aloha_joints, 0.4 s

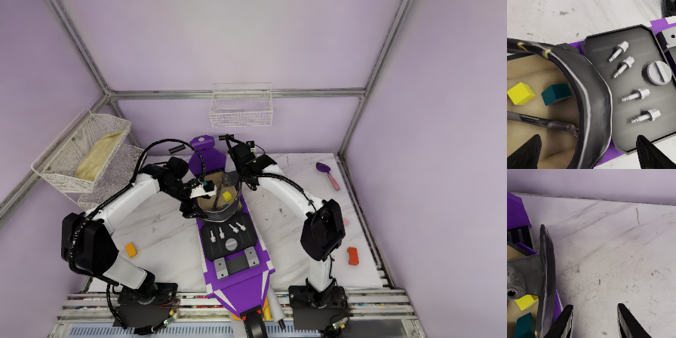R joints 39 104 100 -52 27 26, 397 -74 227, 66 -5 -75, 4 -99 11, 40. L joints -18 90 75 -64 37 64, 265 108 175, -2 -63 -78, -100 -5 7, 82. Camera -142 -89 869, 65 2 -76, 2 -100 -1
[-0.314, 1.566, 1.314, -1.121, 0.642, 1.116, 0.90, 0.672, 1.819, 1.742, -0.911, 0.480, 0.457, 0.44]

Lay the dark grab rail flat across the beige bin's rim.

[-0.283, 1.532, 1.368, -1.216, 0.656, 1.161, 0.90, 0.672, 1.819, 1.742, -0.911, 0.480, 0.457, 0.44]
